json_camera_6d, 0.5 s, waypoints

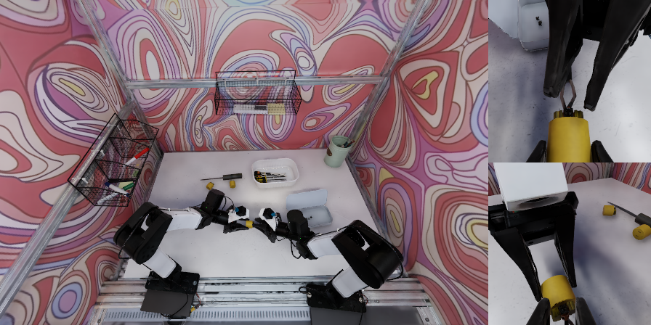R 53 251 834, -87 -9 49, 40 -69 59, 19. L 9 264 859, 89 33 33, -6 78 -62, 30. Camera 897, -3 -66 -75
{"right": {"position": [0.053, 0.251, 0.834], "rotation": [-0.288, -0.714, -0.638, 0.404, -0.695, 0.595], "gripper": 0.019}, "left": {"position": [0.009, 0.264, 0.859], "rotation": [0.460, -0.534, -0.709, -0.059, 0.779, -0.624], "gripper": 0.030}}

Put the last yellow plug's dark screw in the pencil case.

{"right": {"position": [0.050, 0.254, 0.845], "rotation": [-0.288, -0.711, -0.642, 0.412, -0.697, 0.587], "gripper": 0.020}, "left": {"position": [0.009, 0.263, 0.859], "rotation": [0.460, -0.534, -0.710, -0.059, 0.779, -0.624], "gripper": 0.000}}
